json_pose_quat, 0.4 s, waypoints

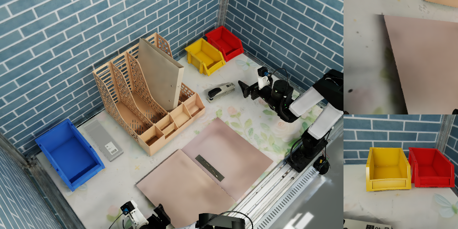R 369 -336 138, 97 -19 -12, -18 -98 10, 88. L 216 346 81, 55 -51 -66, -19 -85 50, 88. Camera -40 461 1124, 42 -36 -84, -66 -75 -1
{"right": {"position": [0.369, -0.336, 0.138], "rotation": [0.096, 0.748, -0.036, 0.656], "gripper": 0.088}, "left": {"position": [0.216, 0.346, 0.081], "rotation": [0.278, 0.911, -0.011, 0.305], "gripper": 0.088}}

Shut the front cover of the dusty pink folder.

{"left": {"position": [0.191, 0.323, 0.097], "rotation": [0.395, 0.853, 0.056, 0.336]}}
